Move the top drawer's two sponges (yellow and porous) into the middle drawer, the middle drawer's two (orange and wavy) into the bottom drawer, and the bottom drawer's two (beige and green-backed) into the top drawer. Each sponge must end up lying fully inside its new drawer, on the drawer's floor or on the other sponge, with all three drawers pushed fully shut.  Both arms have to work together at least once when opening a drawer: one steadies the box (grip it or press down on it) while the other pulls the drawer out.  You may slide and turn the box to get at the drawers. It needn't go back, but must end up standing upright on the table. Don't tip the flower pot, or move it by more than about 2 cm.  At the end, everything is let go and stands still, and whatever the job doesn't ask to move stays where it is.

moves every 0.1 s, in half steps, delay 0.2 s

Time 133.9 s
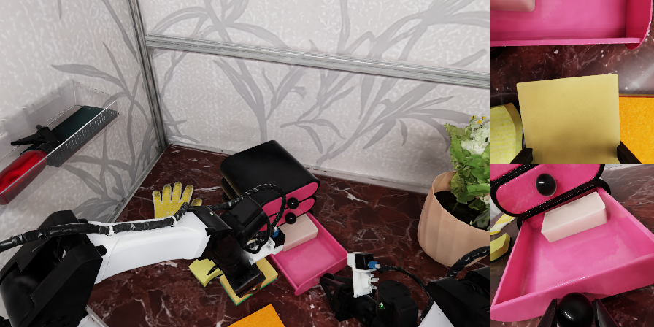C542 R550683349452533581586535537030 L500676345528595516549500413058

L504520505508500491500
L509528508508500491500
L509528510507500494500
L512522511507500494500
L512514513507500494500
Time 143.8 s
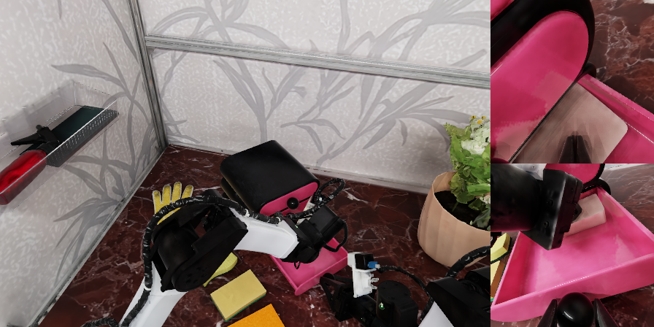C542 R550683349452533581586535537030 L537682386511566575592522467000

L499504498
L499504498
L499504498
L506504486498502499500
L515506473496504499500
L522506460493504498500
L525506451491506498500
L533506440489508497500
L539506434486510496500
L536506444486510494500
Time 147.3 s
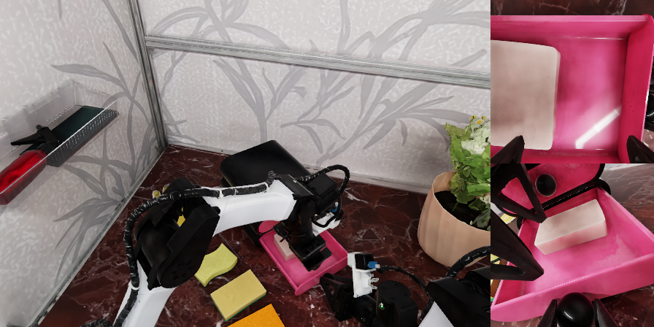C542 R550683349452533581586535537030 L536676363521597514551501414088

L532448516511502480500
L527452515510502483500
L518460511508500485500
L510472507505500490500
L503488503
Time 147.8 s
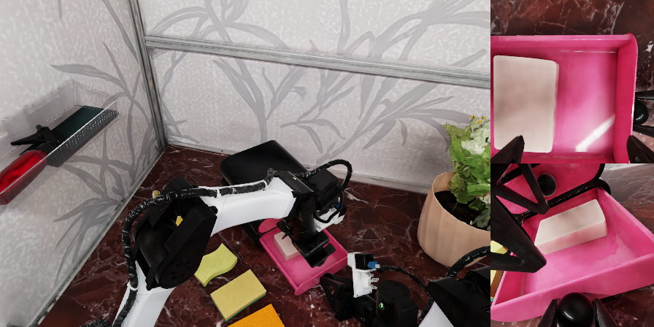C542 R550683349452533581586535537030 L540671365528594517550500413088

hold
L496510499
L496510499
L496510499
L496510499
L496510499
L495510497
L497510497
L497510497
L497510497
L497510497
L497510497
L497508497
L498508499
L498506499
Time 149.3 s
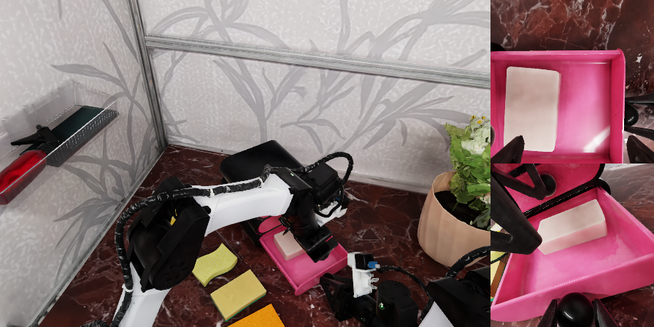C542 R550683349452533581586535537030 L540668366531593518550500413088

L498506499
L499508502505492503495
L500508506511482501495
L500510513519472501490
L502504522527462498490
L509494524532458497490
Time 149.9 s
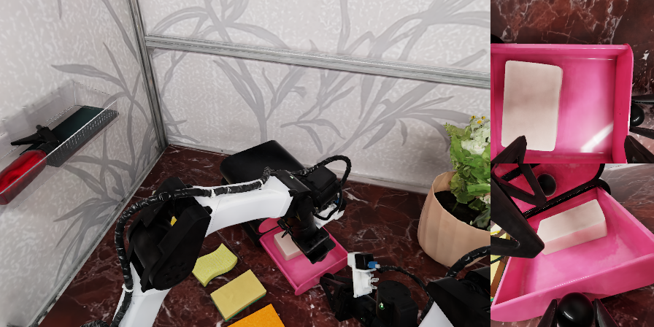C542 R550683349452533581586535537030 L538672366527594521555503416080

L513484530538454493490
L510482535540452493490
L507482538540450493490
L505484538540448493490
L502490537538448493490
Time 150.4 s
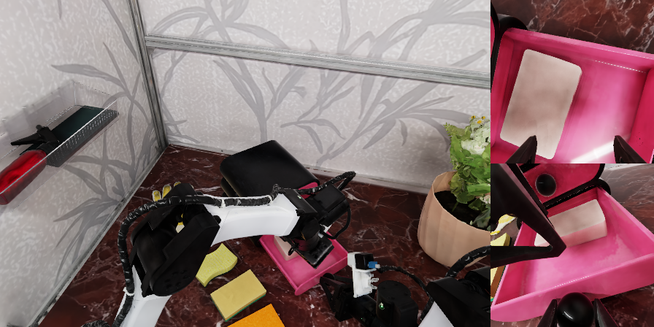C542 R550683349452533581586535537030 L538674368519589541572516433061

L497500534534452496490
L495502533530458497490
L490502545526470497490
L489500555520480496490
L493494548515486496490
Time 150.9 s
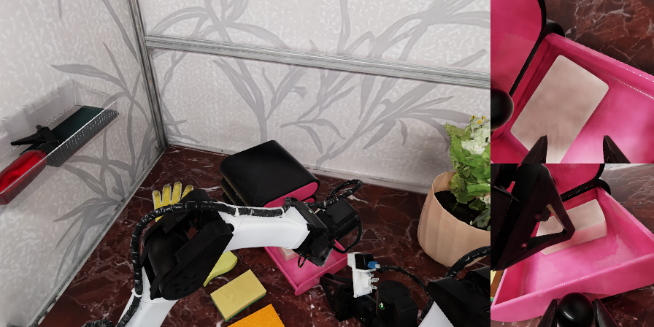C542 R550683349452533581586535537030 L537677372507582557586525454042

L489502549512490497490
L485504548510492499490
L486506546510496499490
L489506534509498502490
L496504522507500502490
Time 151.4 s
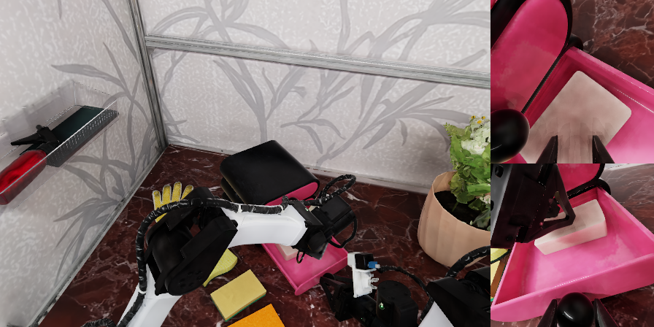C542 R550683349452533581586535537030 L536678379506579561588524460023

L502500514507500502490
L501506510507500502492
L501512510507500502494
L500516508505498503495
L500520508
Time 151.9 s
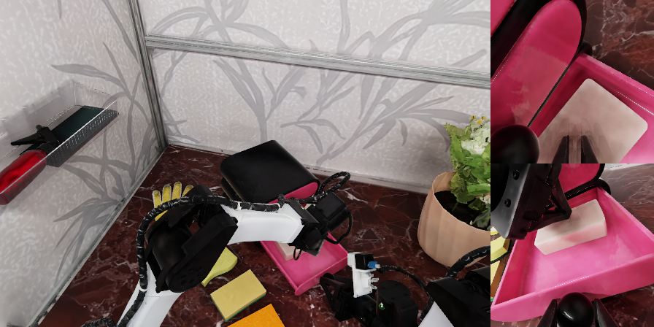C542 R550683349452533581586535537030 L535679380507579561588524460004

L500518508
L500516508506498500500
L500512508506498500500
L498510509506498500500
L498506509
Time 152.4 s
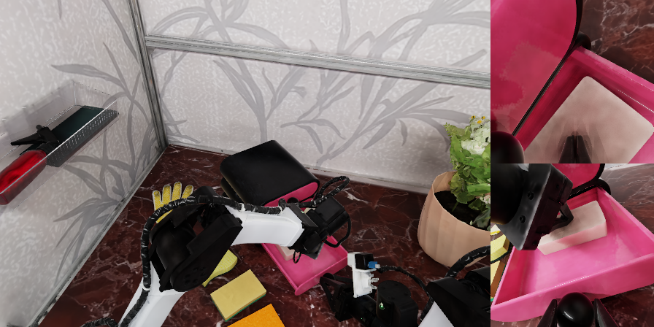C542 R550683349452533581586535537030 L535682380506579561588524460000

L498506507
L498504507
L496504507
L495506506
L495504504
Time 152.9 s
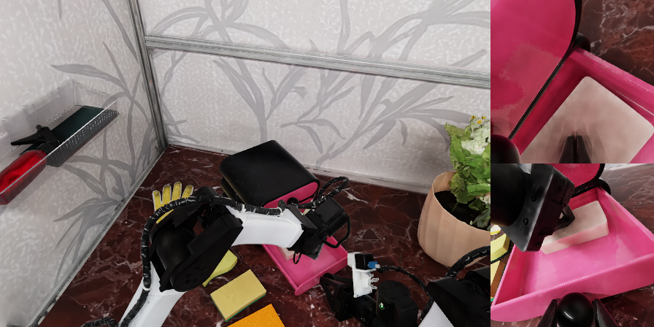C542 R550683349452533581586535537030 L536682381507578562589524460000

L496504501
L496504499
L498504499
L497504497
L497504497
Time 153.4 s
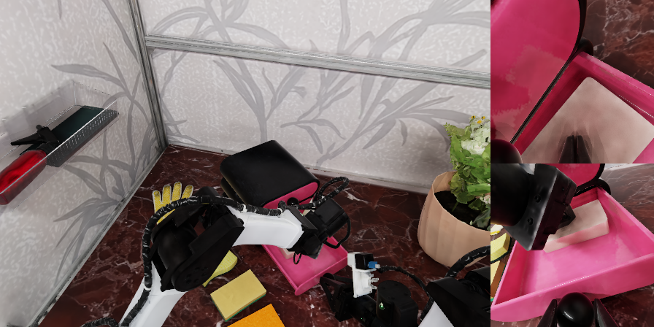C542 R550683349452533581586535537030 L535682382506577564589525461000

L497504497
L499504496
L499504496
L499504496
L499504496
L499504496
L499504496
L499504496
L499502496
L499502498
hold
L513504482496506499500
L525504465493510496500
L536504452490516493500
L548504438485522490500
L545504441485520490500
L539504449485518490500
L531480462485514492500
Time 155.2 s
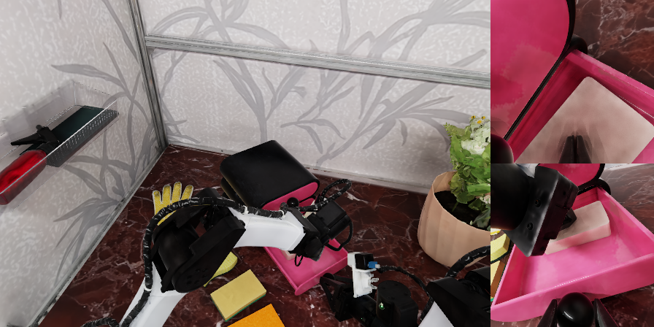C542 R550683349452533581586535537030 L537683380508577564588525459000

L528458469487512491500
L526440469485514492506
L525424472487514491506
L522422475486522489519
L519420478485530490518
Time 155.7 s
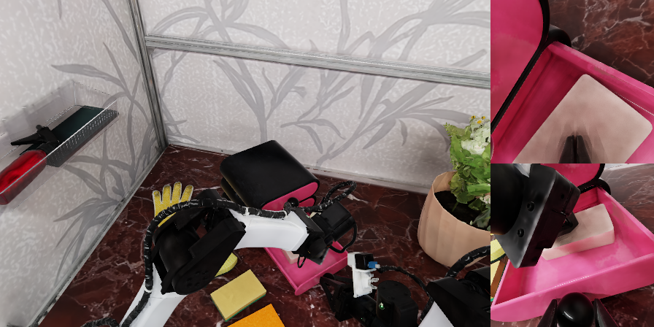C542 R550683349452533581586535537030 L538682376508582557585524454001

L517420478483538486529
L519422480482542487520
L514422483481542485529
L513424486483542486519
L518424491491532484510
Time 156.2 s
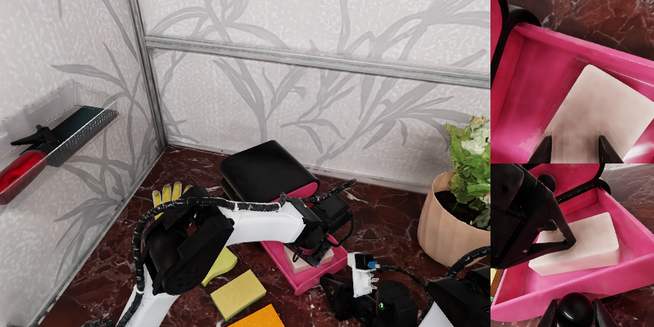C542 R550683349452533581586535537030 L537680369515590540574517434047

L523420493494530481519
L526418495494528481519
L525414499494528479510
L523412501494528479513
L520416498494530481513
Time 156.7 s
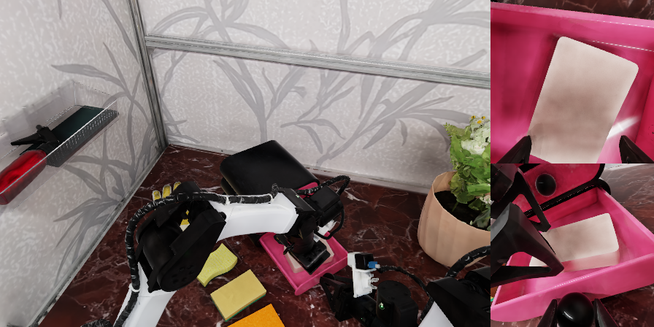C542 R550683349452533581586535537030 L536680365519595524561508421075

L521422500499522482507
L522426504503516480500
L524430510507508481500
L525430514509504481500
L527428519511502480500
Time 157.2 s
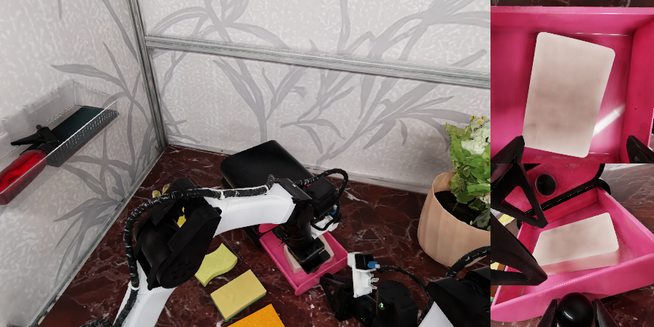C542 R550683349452533581586535537030 L535678363521597514551501414087

L527428521512502478500
L524434518511500480500
L517452514508500485500
L514476511505500490500
L507500504
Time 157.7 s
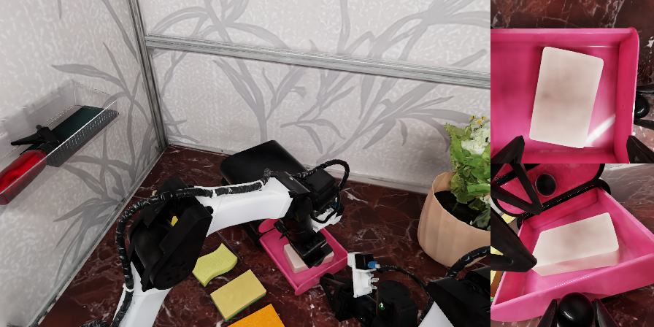C542 R550683349452533581586535537030 L538669365528594517551501414087

L501510502
L498512499
L498512499
L495512497
L495512497
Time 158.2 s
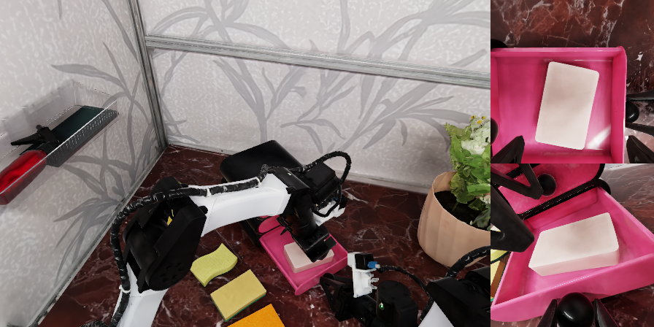C542 R550683349452533581586535537030 L539668366531593519550501414087

L495512497
L495510497
L498510499
L498508499
L499506498
L500506500
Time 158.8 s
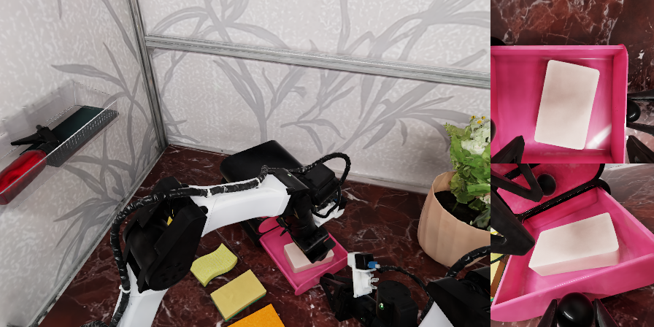C542 R550683349452533581586535537030 L539668365531593518551500414087

L498506501
L500504500
L500504500
L500504500
L499518504504508505500
L500528508509516510500
L500542515516526512495
L501550518521532515495
L502550520520528513500
L504544522517522510500
L505530517512514505500
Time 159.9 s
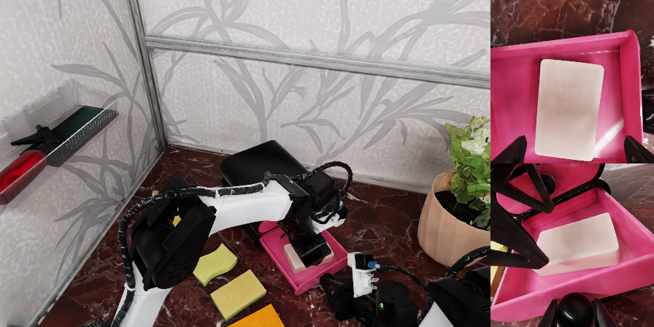C542 R550683349452533581586535537030 L539676367527594519538508408083

L504522513509508502500
L503520512508504500500
L501520510506502500500
L499520511
L501520510
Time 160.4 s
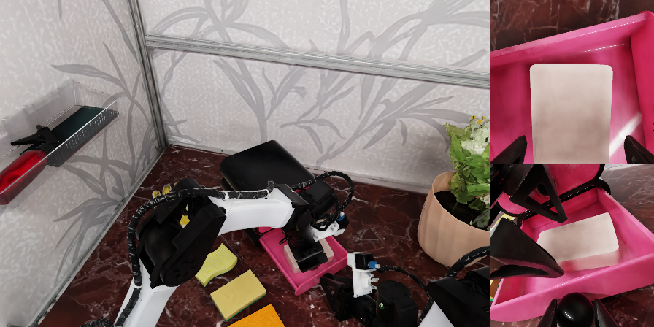C542 R550683349452533581586535537030 L539682368527594521532512406083

L500520508
L500520506
L500518506
L500510506
L500506506
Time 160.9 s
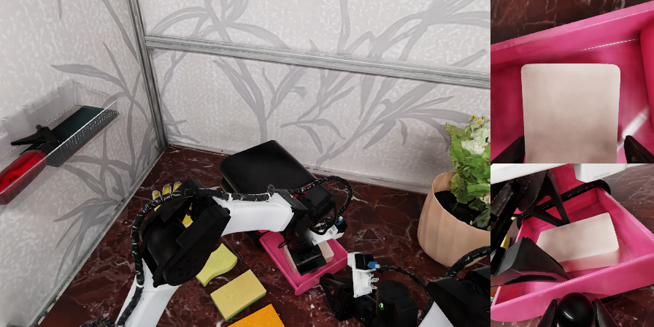C542 R550683349452533581586535537030 L539685368527594521532512406083

L500502506
L497502505
L497502505
L497502505
L497502505
hold
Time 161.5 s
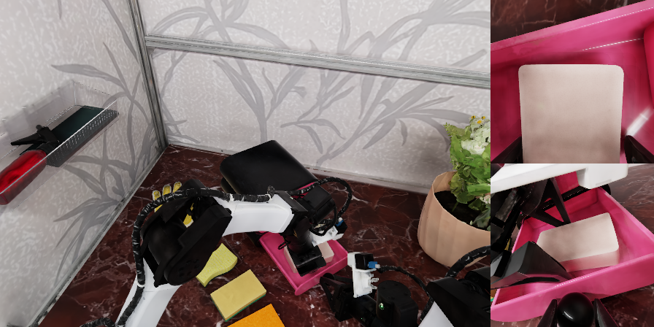C542 R550683349452533581586535537030 L539686369527594522532513406083

hold
L500502500500498500468
L500502500500498500468
L500502500500500500483
L499502498500500500492
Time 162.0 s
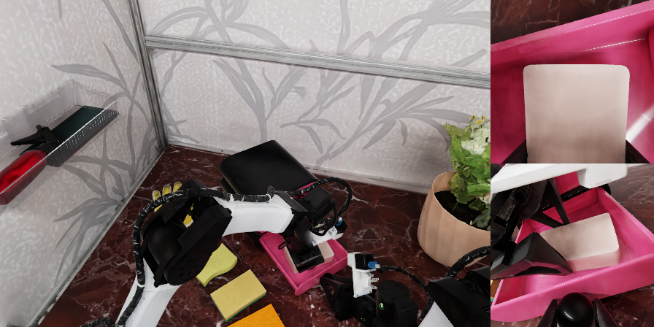C542 R550683349452533581586535537030 L539686369527594523532514406059

L499500498500500500492
L499500498500500500492
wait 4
R500500500500500500505 L499468498500500500505
L499438496
L499436496
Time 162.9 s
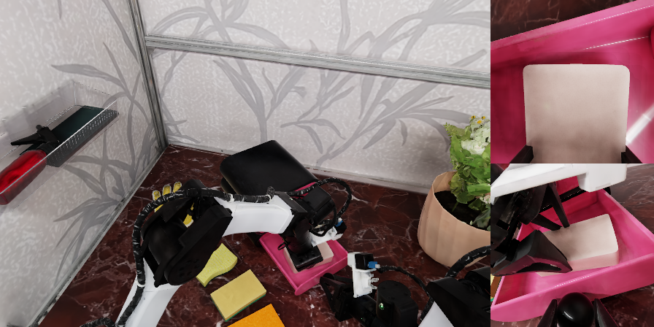C542 R550683349452533581586535537030 L539686369527594523532514406059

L496410495
L493388492
L491370490502498493500
R500500500500500500522 L478368481504496491500
R500500500500500500522 L460382470499492490500
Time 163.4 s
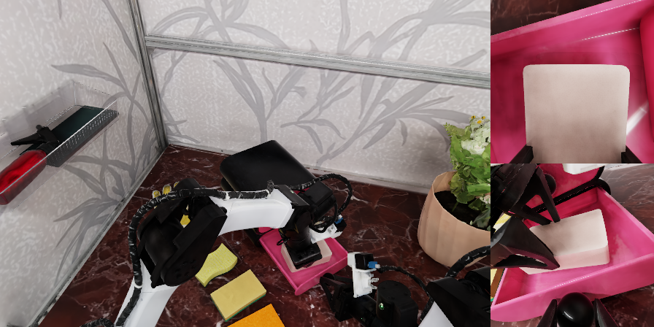C542 R550683349452533581586535537031 L537678368524595521532513406059

R501496502502498499514 L442400459496490493500
R504472493509498502500 L432418453492488494500
R511458480509496502500 L428428452492488494500
R518448470510496499500 L430430452490488493500
R511404486521492492500 L421420444489486491500
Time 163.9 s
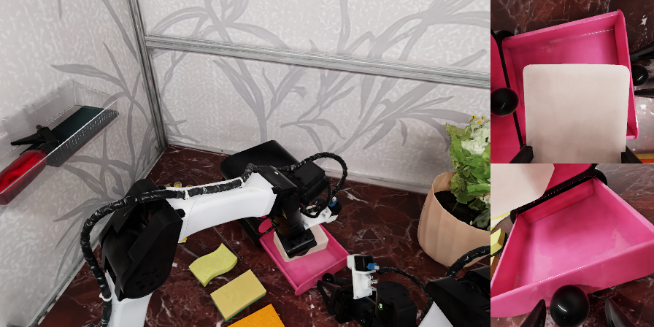C542 R551686347453537580587535535051 L528662362526594523537512408059

R495366506530486483500 L415410437488486489500
R473354537530484481500 L404406428488484489500
R457368560523484481500 L401404425486484489500
R449418573510488485500 L416424435487486491500
R447458568500492487500 L432444445486490496500
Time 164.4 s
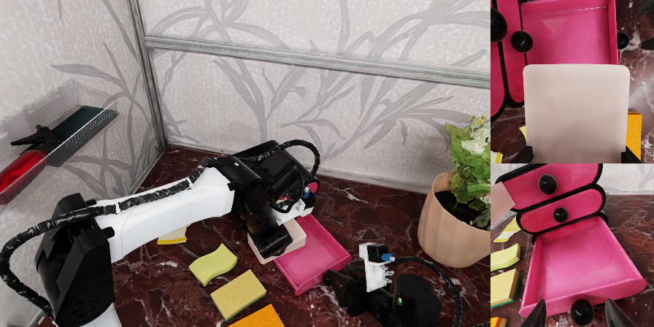C542 R552663350453527584588524542051 L511646353529593523545508411059

R450476563497494490500 L444462450487492498500
R464486548498498494500 L459476460487494500500
R466476547 L475480470491496496500
R468468547506498498500 L486484479494498495500
R465460552508498500500 L493486483494498495500
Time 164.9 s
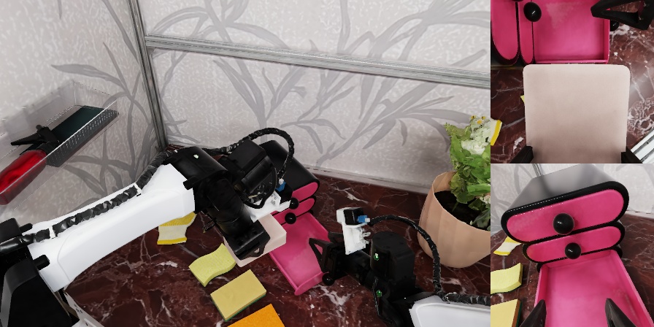C542 R543659362451532581587521544051 L502639347528594520550503413059

R469460544508498500500 L494486485496498495500
R473464535508498500500 L494486487496498495500
R475470530506496500500 L495486489
R477472528507496502500 L498490492
R478472525509496502500 L499496496
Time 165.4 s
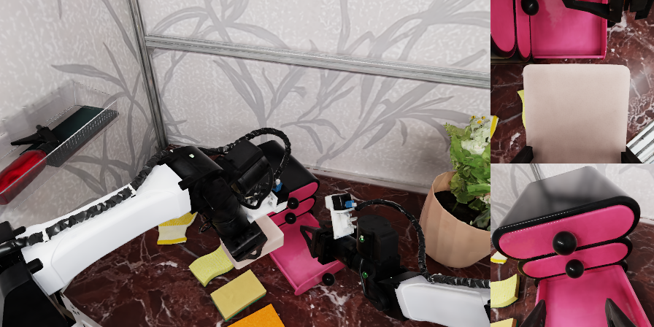C542 R539657369452533581588520544051 L501639345529594519551501414059

R478470523509496502500
R475468522509496502500
R476464524511498503500
R479466521511498503500
R484468515511498503500
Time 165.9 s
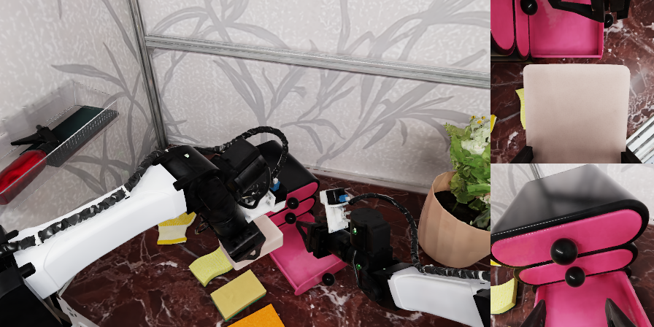C542 R537657373452534581588520544051 L501638345530594518551500414059

R487468512511498503500
R487464512511496503500
R486464510511496503500
R486464510511496503500
R488470508509498504500
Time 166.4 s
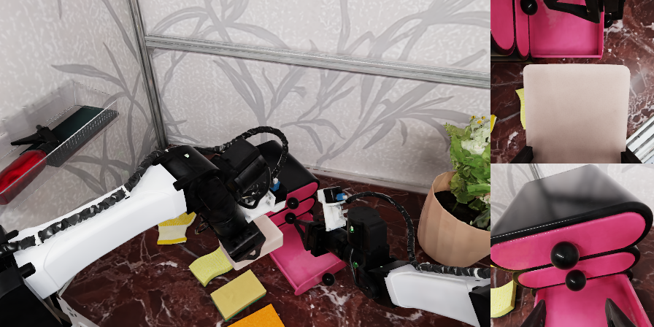C542 R537657374452533581588520543051 L501638345530594518551500414059

R491478505507498502500
R495484504507498502500
R497486503
R499490502
R501494502
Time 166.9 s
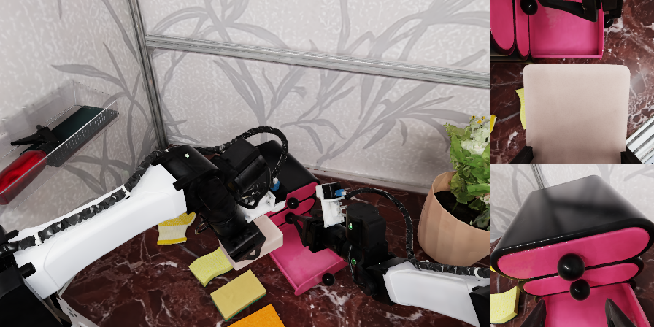C542 R535654375451530582587519545051 L501638345530594518551500414059

hold
hold
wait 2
R491504513
R484506523499498498500
R481508527
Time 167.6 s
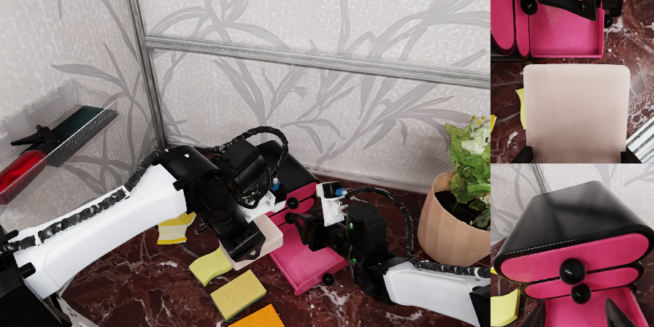C542 R535653375451529582587519545051 L501638345530594518551500414059

R481514522
R482518516493498498500
R483520513493498498500
R490522507493498498500
R490524503491498498500
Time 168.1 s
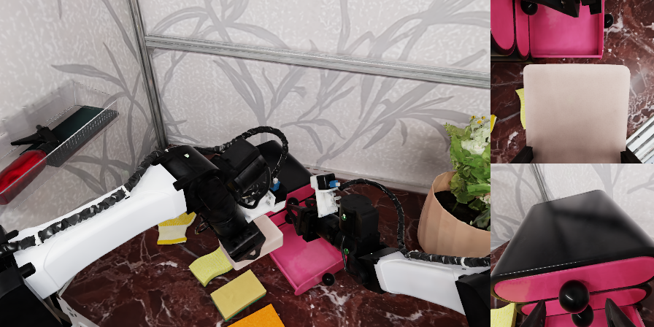C542 R532651381450526583587518547051 L501638345530594518551500414059

R489524505491500498500
R486520510493500498500
R486522510493500498500
R491524505491500496500
R496524499491500496500
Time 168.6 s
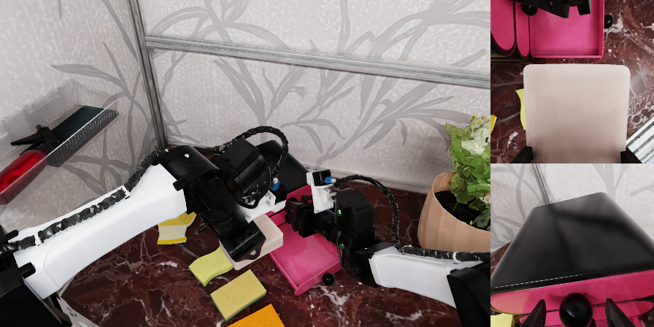C542 R530651384449526582586518547051 L501638345530594518551500414059

R499524496491500496500
R499524496491502498500
R499522496491500498500
R499522496491500498500
R499520496493502498500
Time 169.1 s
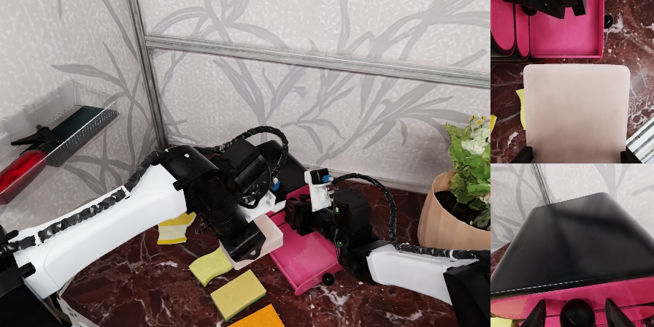C542 R530652384449527582586518547051 L501638345530594518551500414059

R497514497
R498508499
hold
R504502501
R504500501
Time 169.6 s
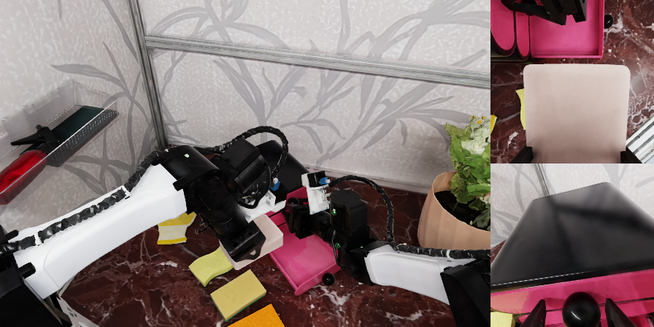C542 R529654383449530581586519547051 L501638345530594518551500414059

hold
hold
R502498499500500500460
R502500499500500500460
R500498500500498500466
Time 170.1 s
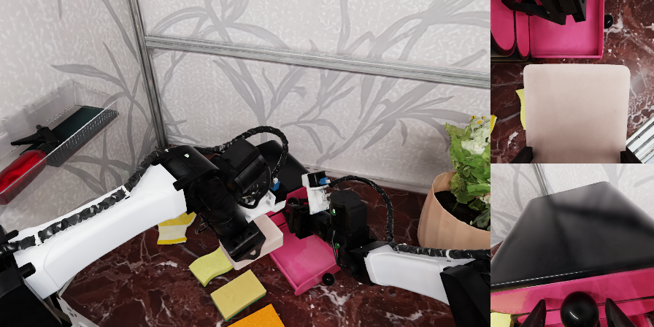C542 R529654384450530581587519546034 L501638345530594518551500414059

R499498498500498500470
R499498498500498500470
R499498498500498500470
R515500473
R530500447
R528500446
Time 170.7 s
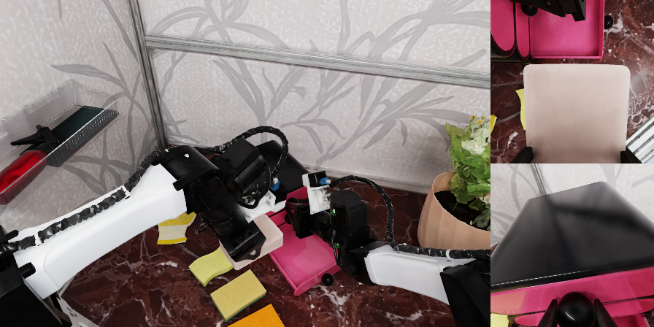C542 R529654384451530582587519546030 L501638345530594518551500414059

R531500437
R535500434
R540502424
R545502420
R545502420
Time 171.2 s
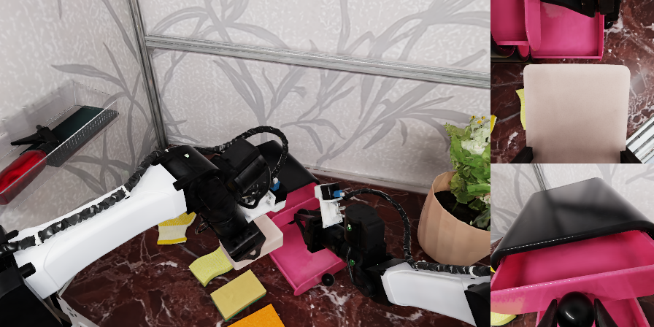C542 R536654372451529582587519546030 L501638345530594518551500414059

R544502423
R540502432
R535500442
R530500452
R526502459
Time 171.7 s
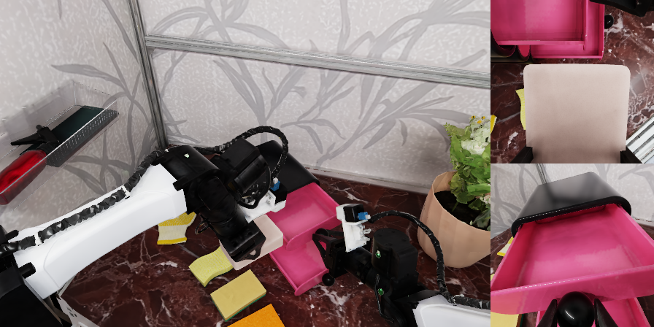C542 R545654358450529582587519546030 L501638345530594518551500414059

R518500470
R515500473
R514500475
R515500475
R515500475
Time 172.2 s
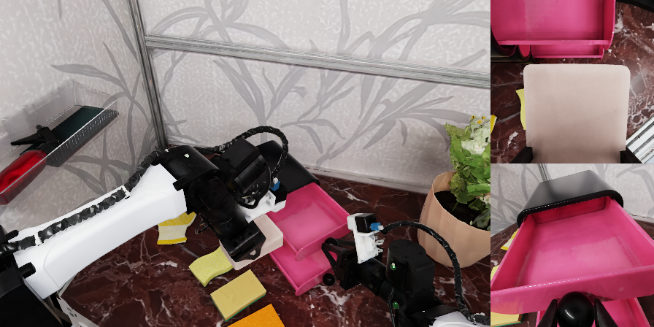C542 R548654353450529581586519547030 L501638345530594518551500414059

R514500475
R514500475
R511500480
R508500485
R505500490
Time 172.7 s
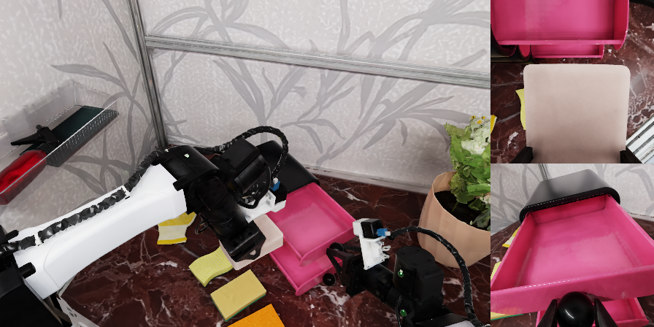C542 R550654350450529581586519547030 L501638345530594518551500414059

R505500490
R504500493
R503500495
hold
hold
